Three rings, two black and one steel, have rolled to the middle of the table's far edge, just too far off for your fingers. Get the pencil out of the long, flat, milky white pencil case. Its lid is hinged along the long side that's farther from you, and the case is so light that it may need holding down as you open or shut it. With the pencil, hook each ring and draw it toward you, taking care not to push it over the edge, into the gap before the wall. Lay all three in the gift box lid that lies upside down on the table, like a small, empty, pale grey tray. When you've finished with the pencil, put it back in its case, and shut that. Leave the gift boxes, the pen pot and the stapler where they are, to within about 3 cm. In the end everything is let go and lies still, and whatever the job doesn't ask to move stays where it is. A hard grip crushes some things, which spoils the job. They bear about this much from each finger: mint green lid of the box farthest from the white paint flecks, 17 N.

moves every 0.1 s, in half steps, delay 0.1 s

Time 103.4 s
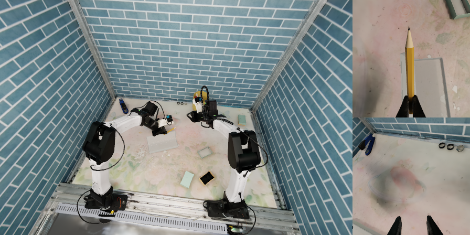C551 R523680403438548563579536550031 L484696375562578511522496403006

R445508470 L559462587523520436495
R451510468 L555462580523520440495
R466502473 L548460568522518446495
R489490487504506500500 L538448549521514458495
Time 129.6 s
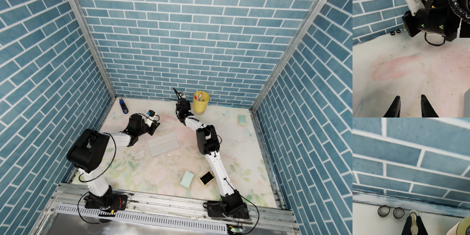C551 R517696452508520598597475498006 L472691389557540572578502437026

L540502525505524494500
L534504523504522496500
L530502518504520496500
L525502514504518496500
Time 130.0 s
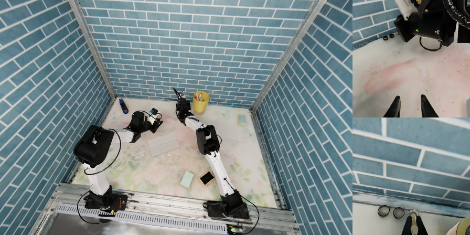C551 R517696452508520598597475498006 L476692394562539568573503431026

L523508510502518496500
L521510510500516496500
L521510510500516496500
L519510509500514496500
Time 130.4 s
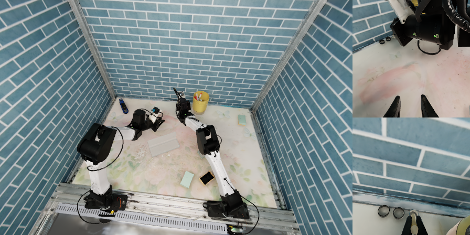C551 R517696452508520598597475498006 L478692396565538566570503429026

L514508505500512496500
L510508501500510496500
L508506499500510496500
L508504499502510496500
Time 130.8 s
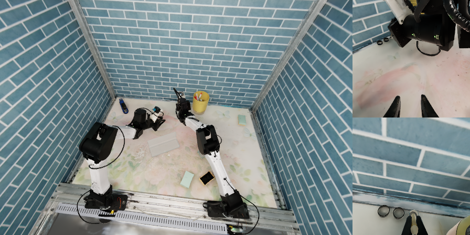C551 R517696452508520598597475498006 L480693397567538564568502427026

L508504499502508496500
L508504499502508496500
L508502499502506496500
L506496502504506498500
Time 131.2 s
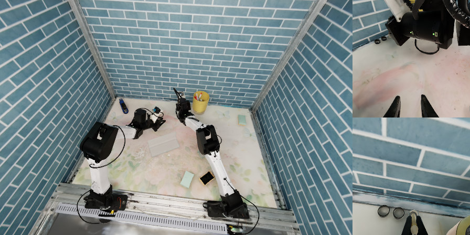C551 R517696452508520598597475498006 L480694397568539562567501425026

L504490504
L502490504
L500496502
hold
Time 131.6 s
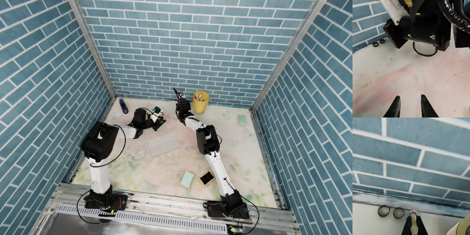C551 R517696452508520598597475498006 L481693397570536561565502424026

hold
L500504498
L500504498
L500504498
L498504498
L500504498
hold
L498504498
R505496508 L498504498
R509492515
R507500513
R503512510 L500504498
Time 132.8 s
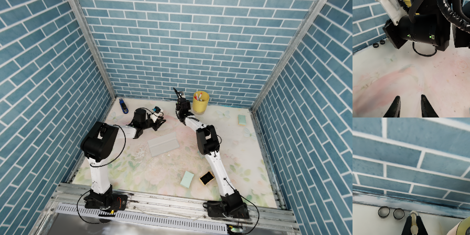C551 R516695453507520598597476498006 L481693397571536561565502424026

R504536506 L500504498
R504548506 L498504498
R504550506
R504542506
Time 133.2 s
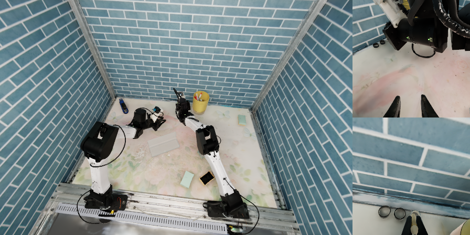C551 R516697453507521598597475498006 L481693397570536561565502424026

R504528506
R504528506
R506522504
R506518504
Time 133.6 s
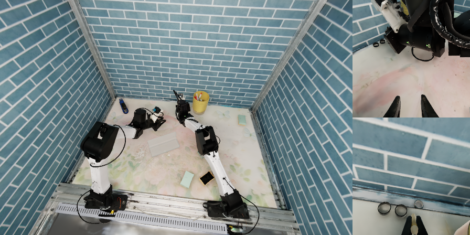C551 R516701453507521598597475498006 L480693397570536561565502424026

R506518496
R507518487
R508518475
R507516461494500498495
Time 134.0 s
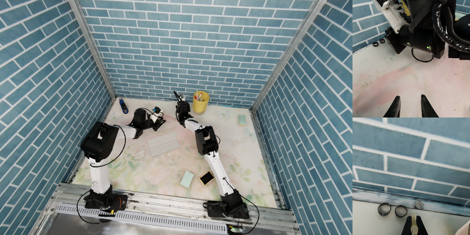C551 R516702453507517598597477497006 L480693397570537561565502424026

R509520457486500501495
R511522459482502505495
R515524463479504510495
R515524461475506514495
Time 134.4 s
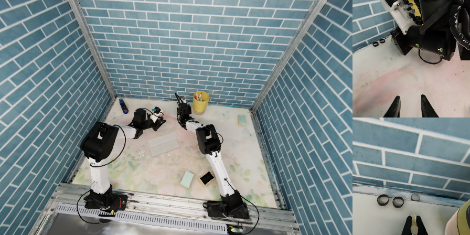C551 R518701448507518598598479497006 L480693397570537561565502424026

R515524461471506514495
R515524459469506515495
R515524457467506515495
R516524455467506517495
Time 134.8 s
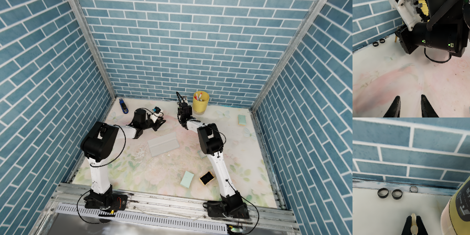C551 R519701444508524597599485496006 L480693397570537561565502424026

R518520454467506517495
R520516454467506517495
R522514444471504512495
R521514436475504508495
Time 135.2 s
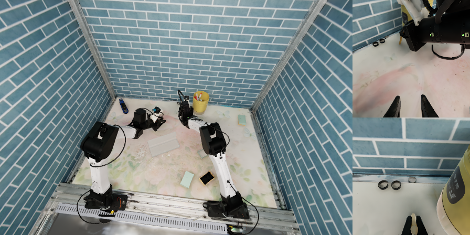C551 R521700440508534594600494494006 L480693397570537561565502424026

R518514424480502506495
R516516422484502503495
R514516421488500501495
R514514423490500499495
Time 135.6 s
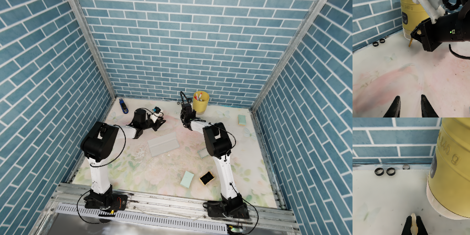C551 R525700430508541591600498492006 L480693397570537561565502424026

R512514423492500499495
R508514421492500499495
R505514419492500499495
R503514419492500497495
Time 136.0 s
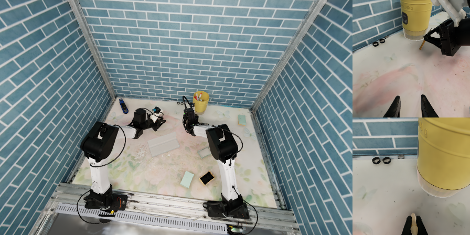C551 R528700419508541591600498492006 L480693397570537561565502424026

R501510442492500497495
R501508464494500496495
R499480484494502496495
R499456488494502496495
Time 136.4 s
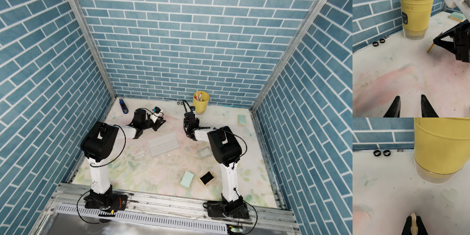C551 R528700412508542591600498493006 L480693397570537561565502424026

R499430492494502496495
R496406498
R486400531508496499495
R480410556514492497495
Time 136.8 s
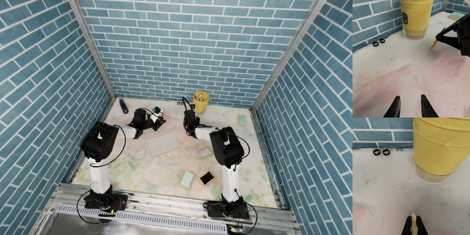C551 R528695412508545589600496493006 L480693397570537561565502424026

R480438554512490497495
R477476562509488493495
R471514567505486490495
R474524570507486489495
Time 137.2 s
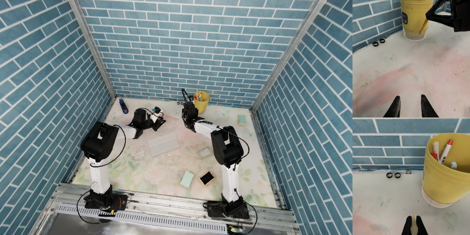C551 R524683419505537593600498496006 L480693397570537561565502424026

R474514578511486491495
R473494586517484493495
R471478587520486494495
R471480587520484494495
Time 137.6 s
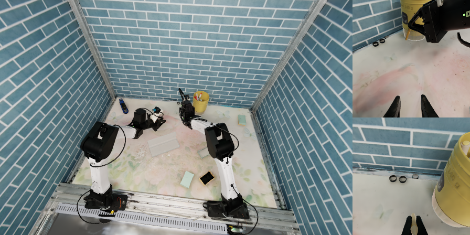C551 R519690432500535594600493503006 L480693397570537561565502424026

R470488581517486493495
R474496574517486493495
R482500552512490495495
R489510539510490495495
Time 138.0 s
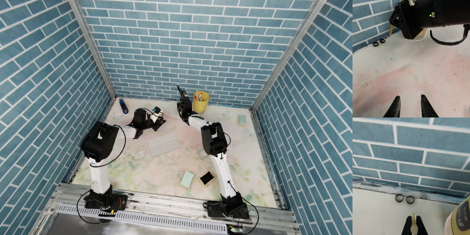C551 R515690443494528596599491509006 L480693397570537561565502424026

R493508535510492495495
R495508535512492497495
R494510531510492497495
R496508524510494497495
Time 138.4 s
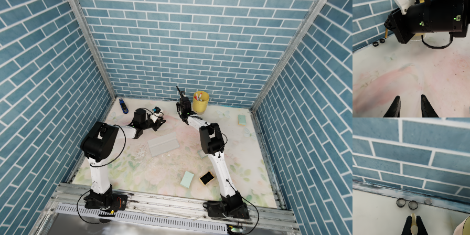C551 R513692447492526596599489512006 L480693397570537561565502424026

R496500524510494497495
R496496522512496499495
R496494524512496499495
R498498522510496499495
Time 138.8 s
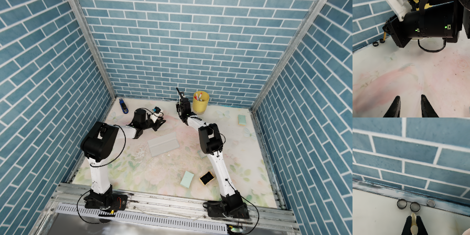C551 R512696449489525596598488514006 L480693397570537561565502424026

R500496520508496499495
R503494514508498499495
R503490512508498499495
R503488510508498499495
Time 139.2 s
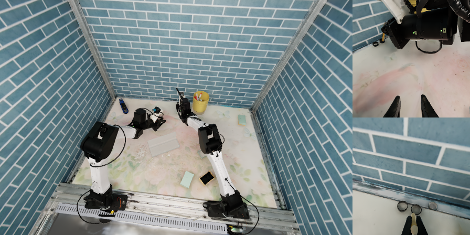C551 R512697451488523597598487515006 L480693397570537561565502424026

R503490510506498500495
R503492510
R503494508
R502496506
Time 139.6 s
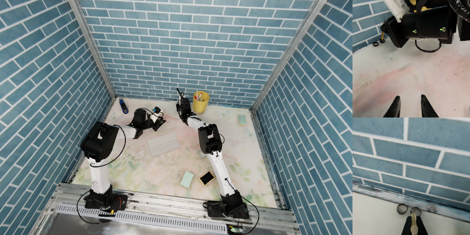C551 R512696451488522597598487515006 L480693397570537561565502424026

hold
hold
hold
hold
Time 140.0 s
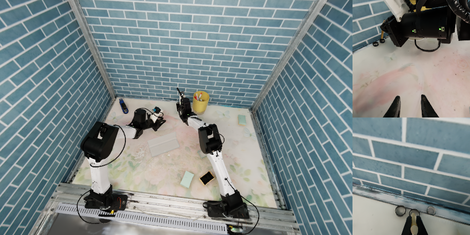C551 R512696452488521597598487515006 L480693397570537561565502424026

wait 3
R498488500
R498474500
R500468504
R502470506
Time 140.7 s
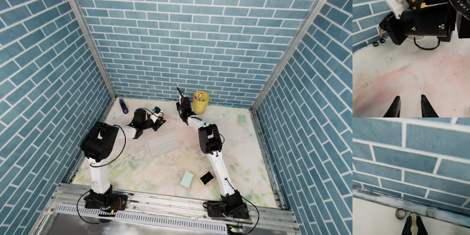C551 R512693453488519597598487515006 L480693397570537561565502424026

R505484508
R509502509494500496495
R508530505492500497495
R506554500490500495495
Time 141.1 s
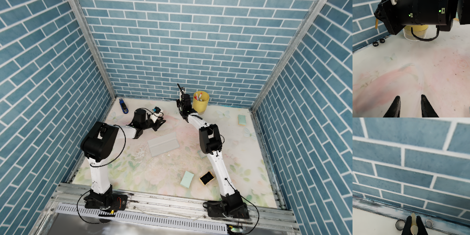C551 R512687455488515598598488514006 L480693397570537561565502424026

R504562496488500495495
R502548494490500497495
R502538494492500499495
R502532494494500498495
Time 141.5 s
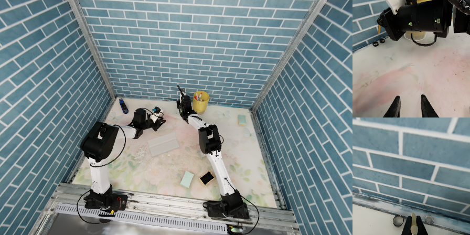C551 R513692455488518598598487515006 L480693397570537561565502424026

R502536494
R502542494494500498495
R502546494494500498495
R502542494494500498495
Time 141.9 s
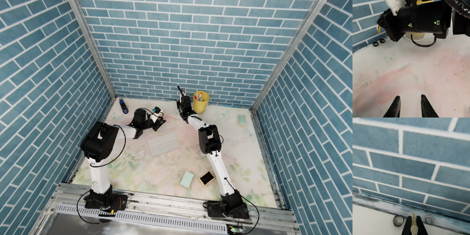C551 R513693455488518598598487515006 L480693397570537561565502424026

R502536494494500498495
R502528494
R502524494
R502524494
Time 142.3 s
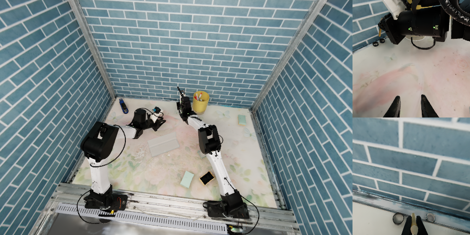C551 R513695455488518598598487515006 L480693397570537561565502424026

R502524494
R502522494
R502514496
R500504498
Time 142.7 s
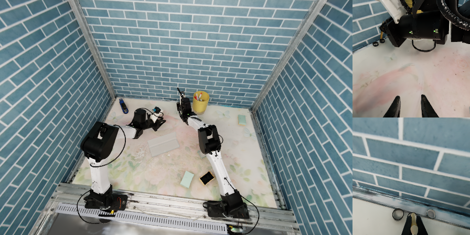C551 R513697455488520597598486515006 L480693397570537561565502424026

hold
R500496500
R500496500
R500496500
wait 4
R500496500
R500496500
R500504500
R500514500
R500524500
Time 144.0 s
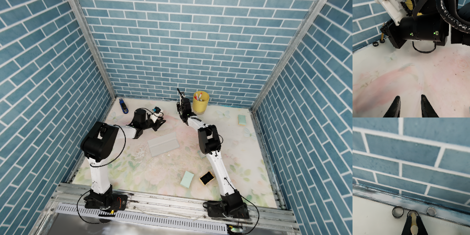C551 R513699454488521597598486515006 L480693397570537561565502424026

R500532500
R500536500
R500538498
R500532498
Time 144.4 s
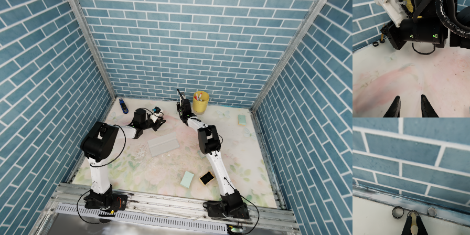C551 R513700454488519597598487515006 L480693397570537561565502424026

R500524498
R499520492
R499520484
R500520470
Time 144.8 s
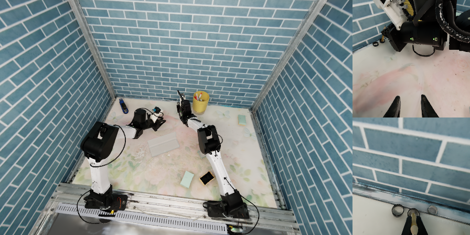C551 R513701454488519597598487515006 L480693397570537561565502424026

R499518458492500499495
R500524454482500497495
R501530458476502500495
R501530462470504502495
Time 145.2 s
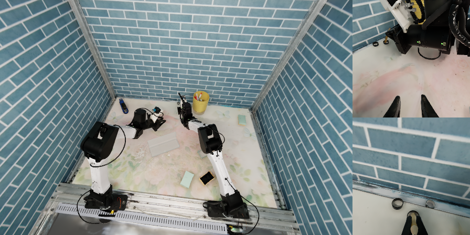C551 R515701450488516598598487514006 L480693397570537561565502424026

R501532460466504503495
R501532458460504503495
R500532454458504503495
R498526452456504504495
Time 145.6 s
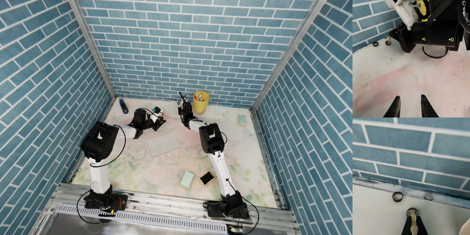C551 R516701447489523597599492514006 L480693397570537561565502424026

R498520450456504504495
R497518440460502501495
R496516428466502501495
R495518416474500500495
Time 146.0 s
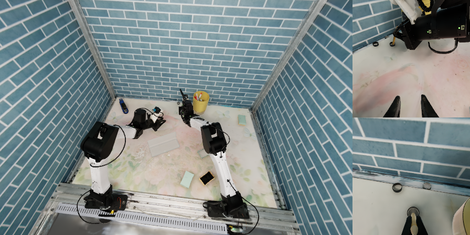C551 R517700443490534593599496512006 L480693397570537561565502424026

R493518412480500500495
R491518412484500499495
R491518414486500497495
R491518414488500497495
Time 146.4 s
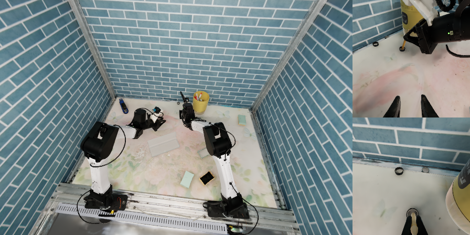C551 R518700431490539591599498512006 L480693397570537561565502424026

R493518414488500497495
R495516416490500497495
R497516416490500497495
R497516416490502497495
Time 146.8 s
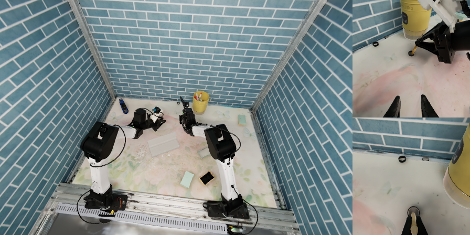C551 R518700422489540591599498513006 L480693397570537561565502424026

R499516416490502497495
R497512440490502497495
R497508462490502497495
R499482482490502497495
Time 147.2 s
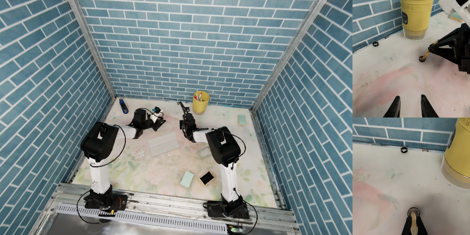C551 R518700411489540591599498513006 L480693397570537561565502424026

R499458486490502497495
R497432488492502497495
R496408496
R490404529504498502495
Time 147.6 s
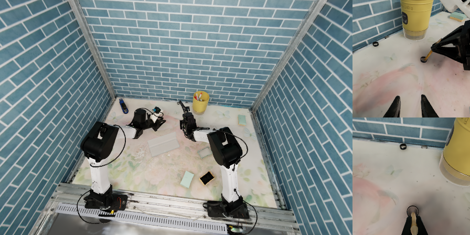C551 R518699409490544589599497513006 L480693397570537561565502424026

R486410555512494503495
R489434557512492503495
R487472565510490499495
R490506575506490498495
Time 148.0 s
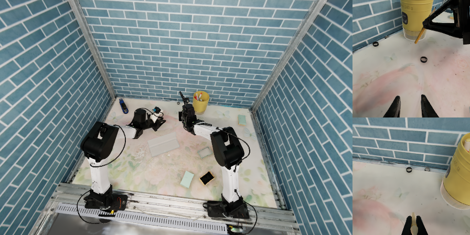C551 R515683417486536592599499515006 L480693397570537561565502424026

R486516577506488498495
R485504582510488499495
R481488586516486501495
R479478586518486503495
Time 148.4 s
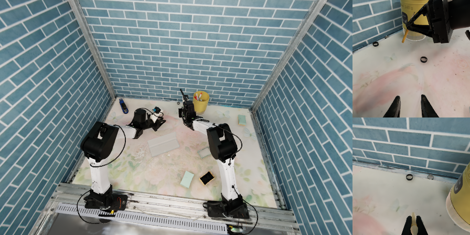C551 R514688429482535592598499519006 L480693397570537561565502424026

R481480586518486503495
R481486588516486501495
R483488582516488501495
R482508572514488499495
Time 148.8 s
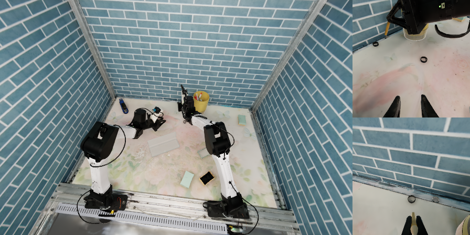C551 R512686443477524594597499524006 L480693397570537561565502424026

R483526558510488499495
R482536550506488498495
R485536541504490498495
R492532525502494498495
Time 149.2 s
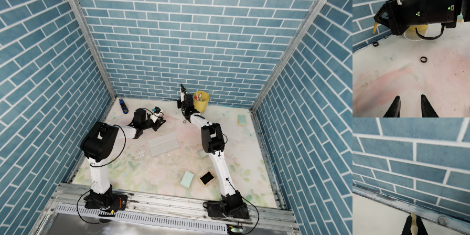C551 R509689453472517594596499529006 L480693397570537561565502424026

R495526510
R498524502
R498514502
R498518502
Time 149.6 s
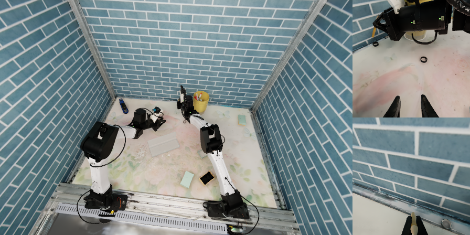C551 R509692455470517594595499530006 L480693397570537561565502424026

R498524502
R498532502
R498536502
R500532502
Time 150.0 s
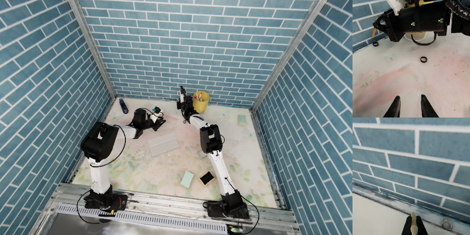C551 R509693455470516594595499530006 L480693397570537561565502424026

R498524500
R500516500
R500512500
R500514500
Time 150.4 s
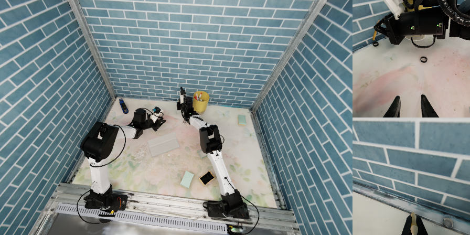C551 R509695455470517594595499530006 L480693397570537561565502424026

R500514500
R500514500
R500514500
R500510500
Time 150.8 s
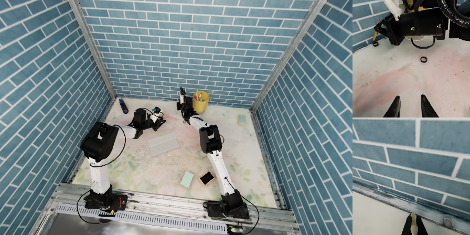C551 R509696455470517594595498531006 L480693397570537561565502424026

R500504500
hold
R500496502
R500496502
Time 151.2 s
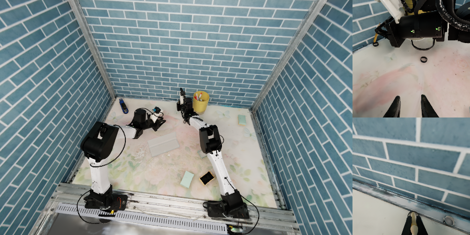C551 R509698455470518594595498531006 L480693397570537561565502424026

R500496500
R500496502
R500496502
R500496502
R500496502
R500494502
R500494502
R500494500
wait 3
R500516498
R500532496
R500540496
